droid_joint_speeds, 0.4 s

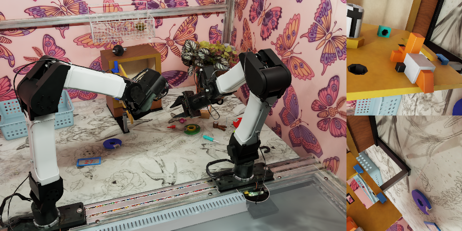R joints 7 75 32 -1 -34 87, 309 -169 119, 52 64 -56, -65 -12 -75, 37. L joints -66 98 70 -26 -56 23, 290 -3 193, 89 4 -46, -42 -33 -84, 3. Camera -685 148 715, 82 -26 -51, -30 -95 0

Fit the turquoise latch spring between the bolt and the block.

[-0.02, -0.03, 0.21, -0.68, 0.41, 0.25, 0.59, 0.00, 0.00, 0.00, 0.00, 0.00, 0.00, 0.98]
